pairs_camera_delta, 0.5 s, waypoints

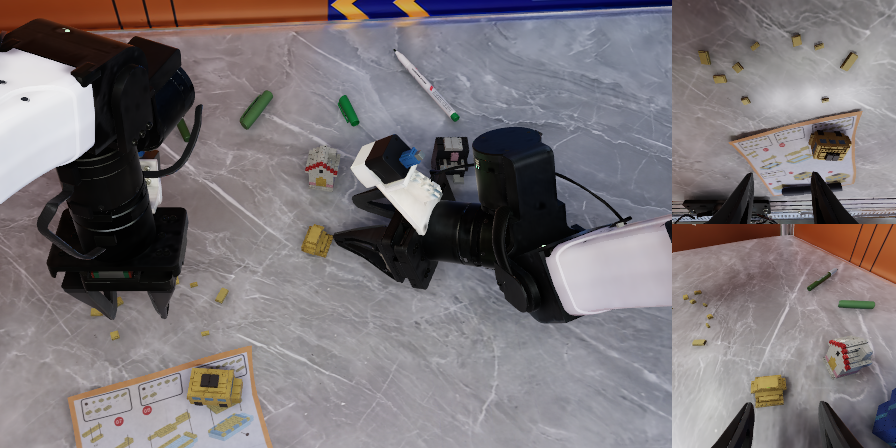R 21 -3 781, -84 -10 53, 40 -77 49, 46. L -175 70 672, -2 70 72, 100 0 3, 42. Camera 703, 2 -54 -84

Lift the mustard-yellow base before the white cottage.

R: position x=-11 y=+10 z=+2 rotation rx=-1.5 ry=-3.5 rz=-4.6 grip=+1 | L: position x=-7 y=-13 z=-18 rotation rx=+2.5 ry=-3.1 rz=-2.7 grip=+1
